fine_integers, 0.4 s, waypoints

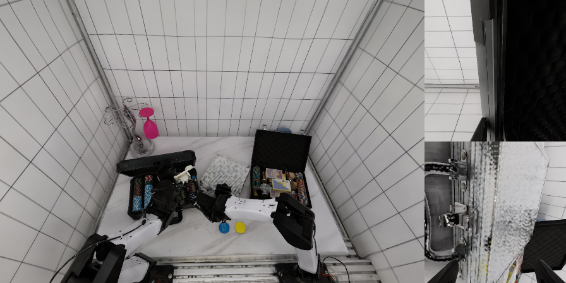R 309 -6 83, 78 -26 -58, 55 -17 82, 76. L 369 245 243, 98 19 3, 3 1 -100, 15. Camera -100 76 877, 68 -3 -73, -2 -100 2
30941,-555,8266,18325,13446,6823,7587,36914,24469,24291,-12684,10463,-10749,1496

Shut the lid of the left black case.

30939,-559,8265,18324,13447,6820,3341,34652,23978,23929,-13430,11049,-10253,5626
